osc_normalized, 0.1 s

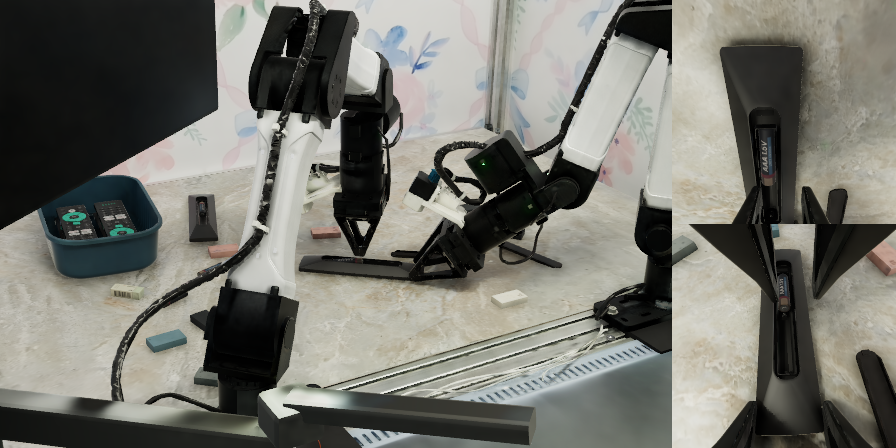R 228 -63 17, 50 61 -62, 77 -64 -1, 43. L 290 1 43, 3 -4 -100, 79 -62 5, 23. Camera -829 658 639, 80 -44 -40, -48 -88 1

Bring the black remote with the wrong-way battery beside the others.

[0.000, 0.000, 0.000, 0.000, 0.000, 0.000, 0.28, -0.002, 0.000, -0.007, 0.002, 0.002, -0.004, 0.50]
